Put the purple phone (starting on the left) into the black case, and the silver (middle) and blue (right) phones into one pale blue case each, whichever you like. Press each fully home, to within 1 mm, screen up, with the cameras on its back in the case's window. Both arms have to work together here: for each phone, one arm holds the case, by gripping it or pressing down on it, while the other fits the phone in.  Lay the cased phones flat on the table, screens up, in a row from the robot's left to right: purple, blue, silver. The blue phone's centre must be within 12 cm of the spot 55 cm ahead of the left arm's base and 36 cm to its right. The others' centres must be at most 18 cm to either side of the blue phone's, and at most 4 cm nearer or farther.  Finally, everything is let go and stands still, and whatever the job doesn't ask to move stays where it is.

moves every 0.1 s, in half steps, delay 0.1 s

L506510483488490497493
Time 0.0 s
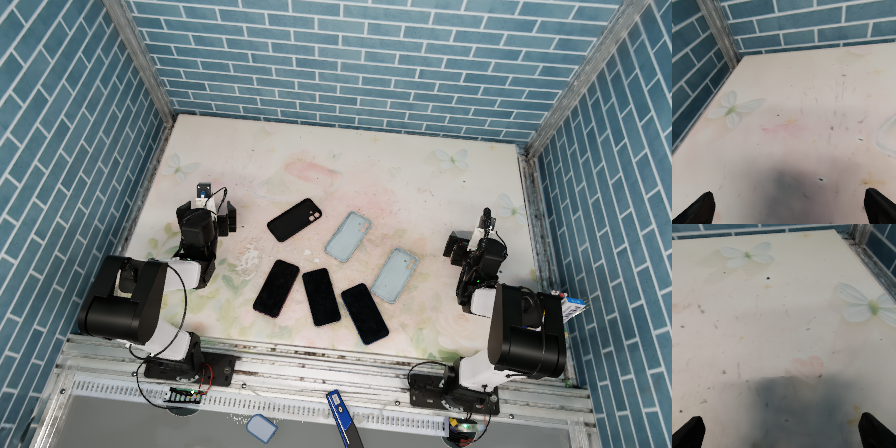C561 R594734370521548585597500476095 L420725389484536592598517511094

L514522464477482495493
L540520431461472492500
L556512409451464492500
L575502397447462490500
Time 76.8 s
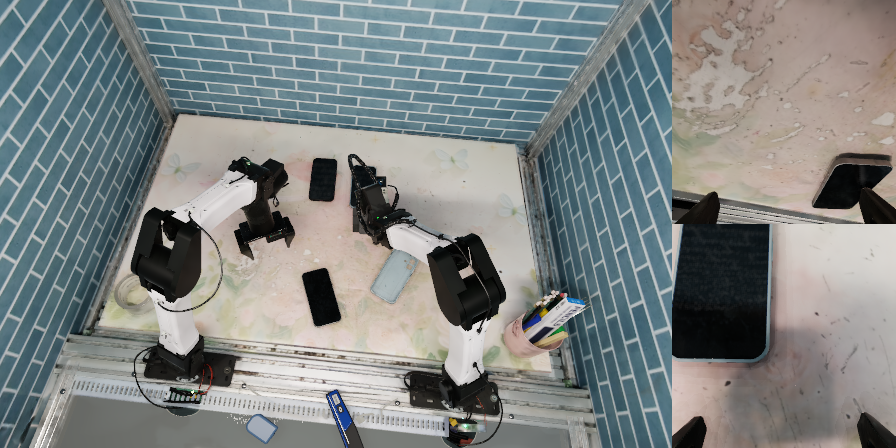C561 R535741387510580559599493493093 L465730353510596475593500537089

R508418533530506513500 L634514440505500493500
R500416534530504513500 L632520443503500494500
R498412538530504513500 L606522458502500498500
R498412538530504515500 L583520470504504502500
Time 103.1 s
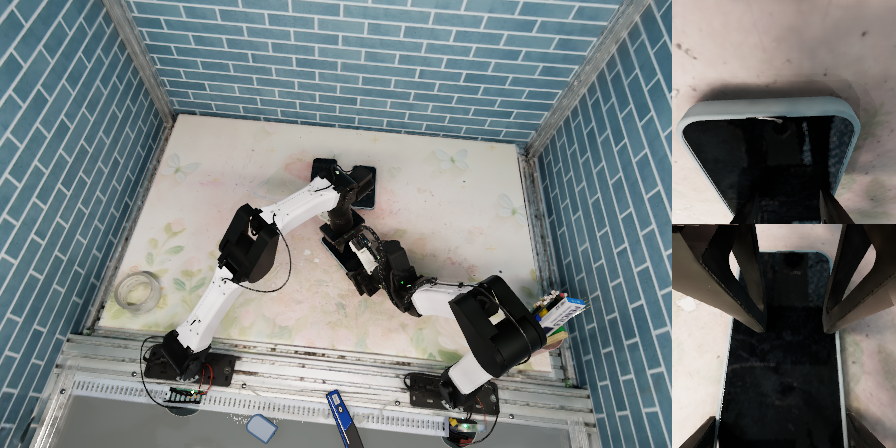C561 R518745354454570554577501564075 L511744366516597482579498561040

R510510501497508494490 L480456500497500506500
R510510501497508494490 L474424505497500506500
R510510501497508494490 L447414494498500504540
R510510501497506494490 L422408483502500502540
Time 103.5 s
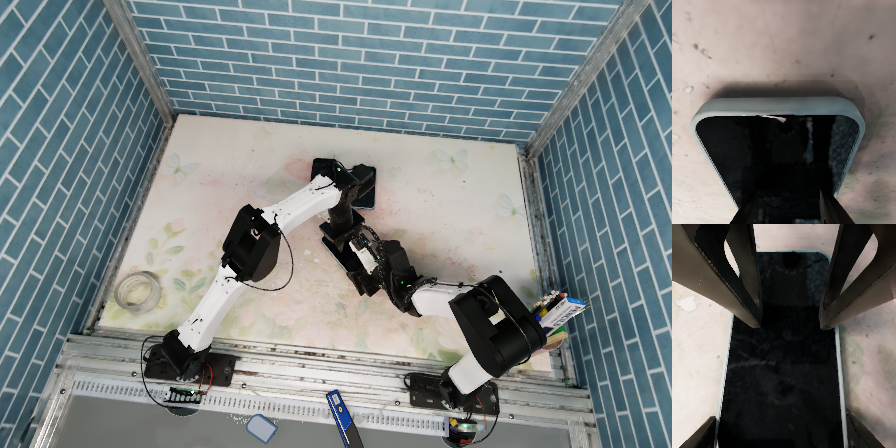C561 R518745354454570554577501564075 L510742366514597480579502561049

R510510501497508494490 L386426457502500500531
R510510501497508494490 L376424454509500493511
R510510501497508494490 L383430459517500486506
R510510501497508494490 L396440470520502484500
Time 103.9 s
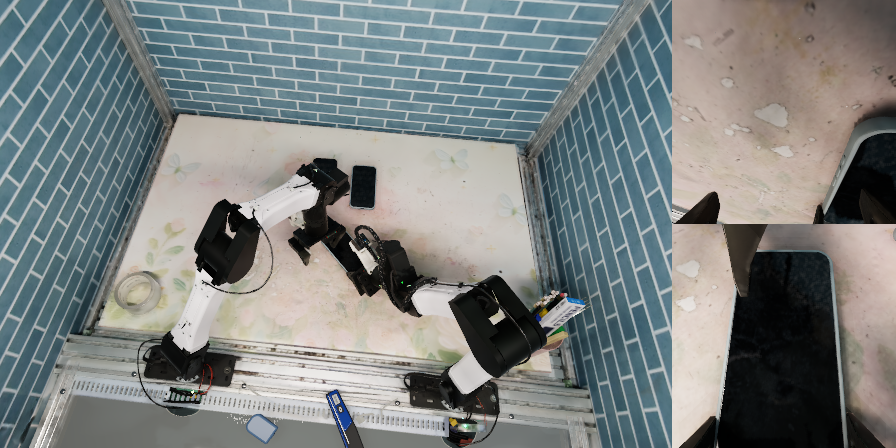C561 R518745354454570554577501564075 L490739356507596472577513563089

R510510501497508494490 L417454481520504484500
R510510501497506494490 L432462486519506486500
R508486501498508496490 L457464497519506488500
R508464503500508498490 L472464501517506488500
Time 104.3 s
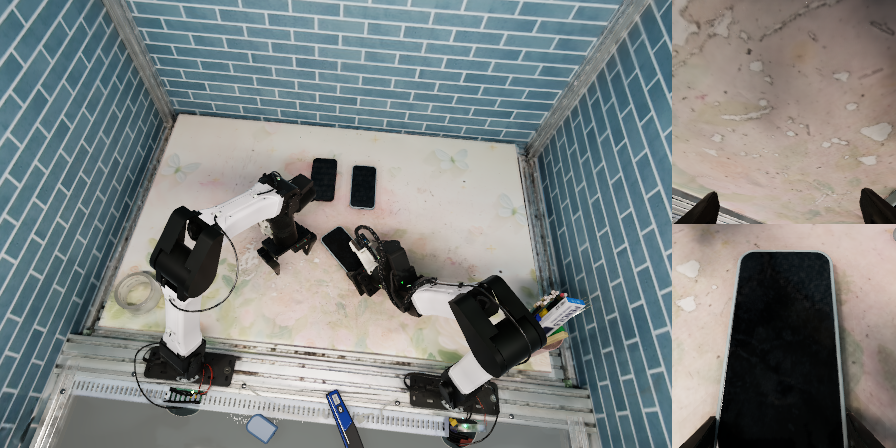C561 R518745354454571554577501564075 L474737349510596474576510564089

R508424501504508500490 L489464507517506490500
R508386501508506501490 L495464509515504490500
R506356517519506508490 L499464510515504492500
R499330542530506515490 L501462510513502492500
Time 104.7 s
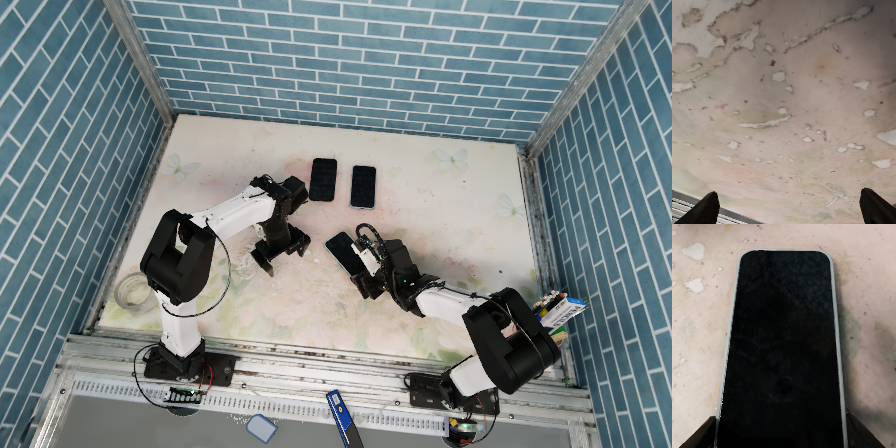C561 R521742349457576549577503564075 L472737349510596475577508563089

R517342595536528518490 L501462510513502492500
R539362632538550518490 L501462508513502492500
R563386668540566518490 L501464508511502493500
R578400686540576518490 L499476506507502495500
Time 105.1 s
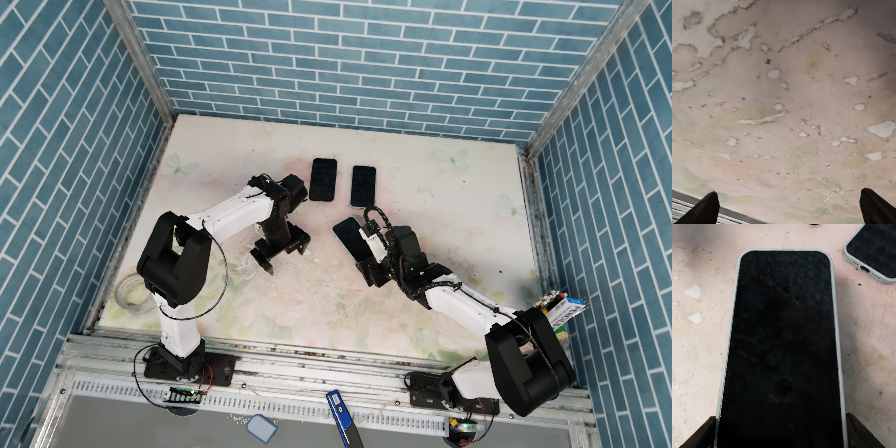C561 R525731356462575555584502555075 L472734349512597478578504563089

R587406693542580517490 L498490502
R591398697546580517490
R594398693544580513490
R600404684539582510490
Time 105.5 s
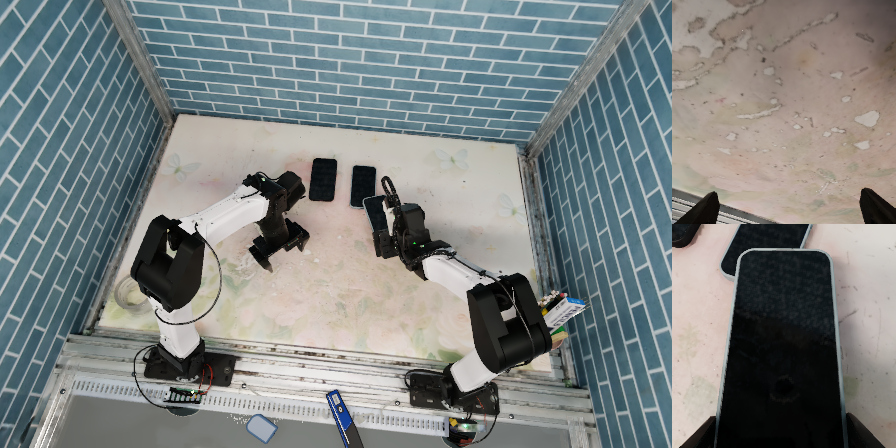C561 R539735375485577562597501523075 L472732350514597481578501563089

R590404673541564507490
R583408660541544507490
R559416632549526506490
R535422617557516508490
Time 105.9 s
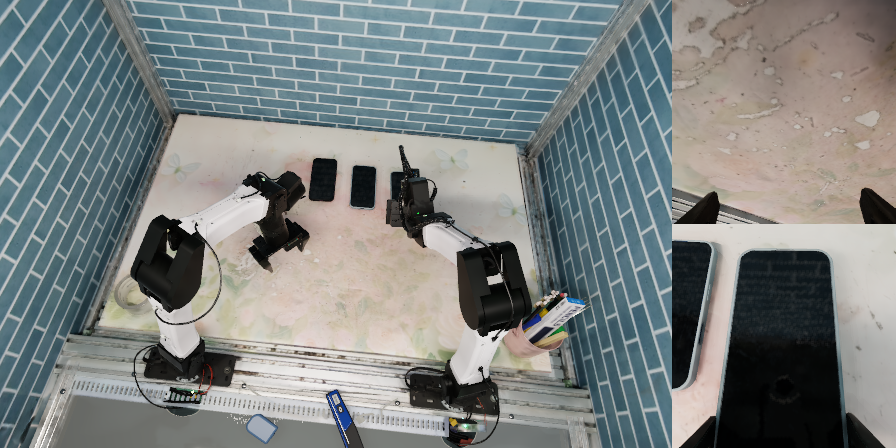C561 R553737394502576565600501496075 L472732350514597481578501563089

R512440591553510506490
R501454576547508505490
R499458563541506503490
R500460556534506502490
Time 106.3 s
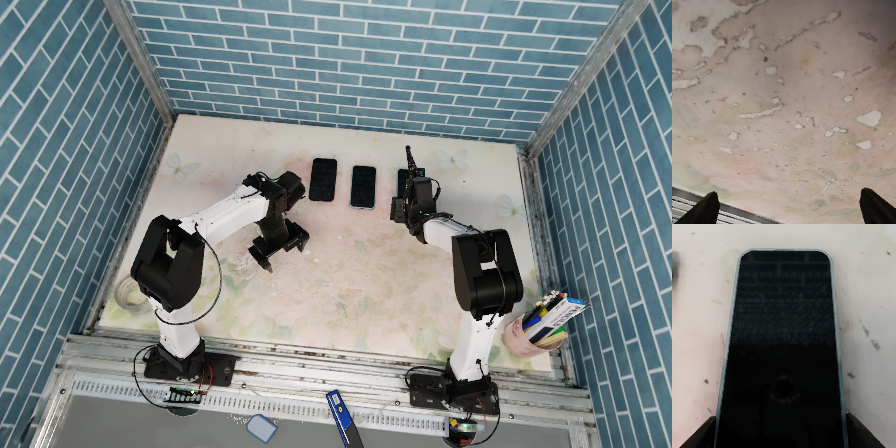C561 R556744399504574567600501493075 L472732350513597481578502563089

R502456552528506501490
R503466542520506500490
R503476530512506499490
R506486521506506497490
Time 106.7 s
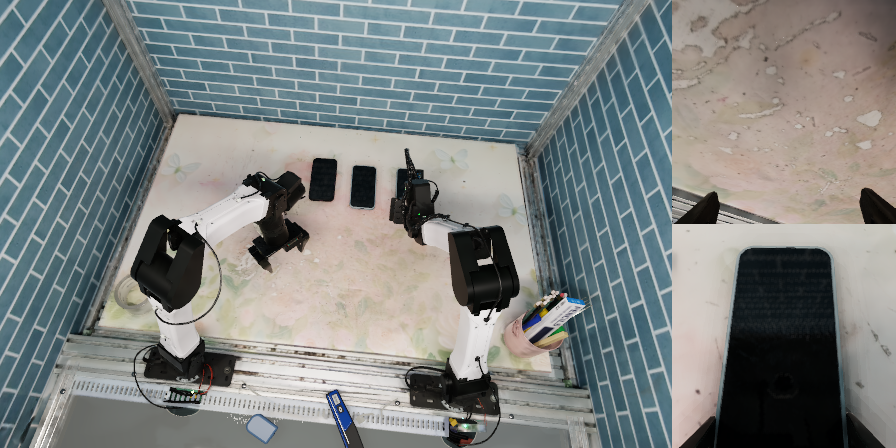C561 R556746401504572569600501493075 L472732350513597480578502563089

R508494513502506498490
R509500507500506496490
R507500507500506496490
R507500507500506496490
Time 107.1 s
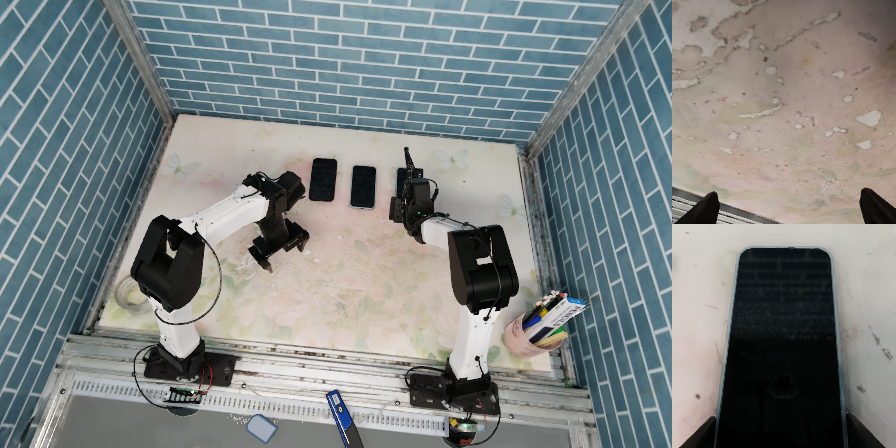C561 R556746402504573569600501492075 L472732350513597481578502563089

R509500507502506498520
R509500507502506498520
R509500505502506498515
R505500506
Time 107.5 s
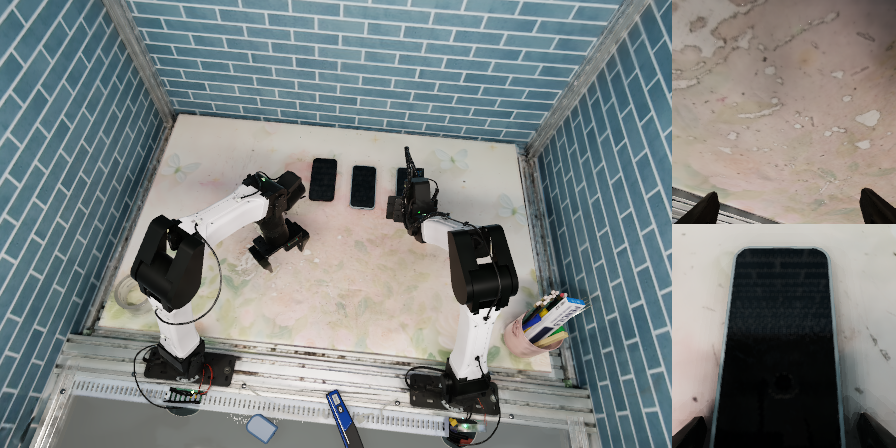C561 R556746402505573568600501492093 L472732350514597481578502563089

R505500506
R504500504
R503486494
R502474484
